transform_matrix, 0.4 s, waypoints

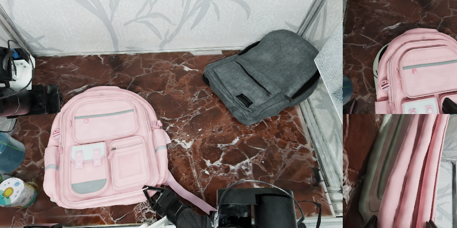R 132 46 65, 61 76 -24, 12 21 97, 50. L 329 303 284, 55 3 -83, 5 -100 -1, 90. Camera -7 -26 789, 48 0 -87, -4 -100 -2
right matrix: -0.785 0.124 0.607 0.132 0.619 0.210 0.757 0.046 -0.033 0.970 -0.242 0.065; gripper: 0.050
left matrix: 0.831 0.045 0.554 0.329 0.034 -0.999 0.031 0.303 0.555 -0.007 -0.832 0.284; gripper: 0.090

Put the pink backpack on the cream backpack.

right matrix: -0.804 0.120 0.582 0.132 0.594 0.189 0.782 0.050 -0.016 0.975 -0.223 0.073; gripper: 0.091
left matrix: 0.831 0.045 0.555 0.329 0.034 -0.999 0.031 0.303 0.556 -0.007 -0.831 0.285
